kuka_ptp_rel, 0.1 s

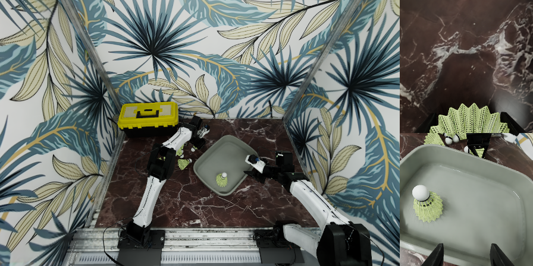R joints 1 65 36 -21 -39 -50, 286 -191 142, 48 65 -59, 86 -48 18, 49. L joints -25 144 124 -48 8 19, 512 49 21, 25 -27 -93, -70 -71 2, 62. Camera -88 63 897, 62 -2 -79, -1 -100 2

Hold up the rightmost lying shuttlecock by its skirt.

R: PTP_REL {A1 0.75, A2 -0.27, A3 -0.20, A4 0.69, A5 0.59, A6 0.53}
R: GRIP(50.0)
L: PTP_REL {A1 0.12, A2 -1.05, A3 -0.54, A4 -0.88, A5 0.52, A6 -1.21}
L: GRIP(43.9)
